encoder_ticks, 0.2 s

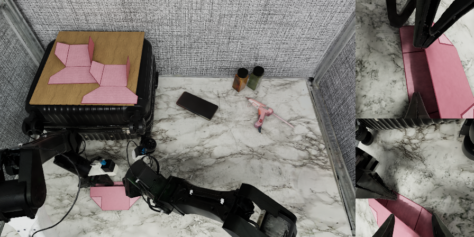R joints 59 118 73 2 3 45, 273 157 52, 40 59 -70, 35 -80 -48, 49. L joints 8 117 66 -62 39 112, 273 241 15, -21 -66 -72, -98 14 15, 0. Camera 2 -10 862, 53 2 -85, 2 -100 -1
2725,3394,2883,2065,2079,2565,49,2142,3374,2797,1348,2489,3317,0

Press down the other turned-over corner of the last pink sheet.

2730,3403,2877,2083,2076,2590,60,2137,3389,2794,1353,2456,3315,0
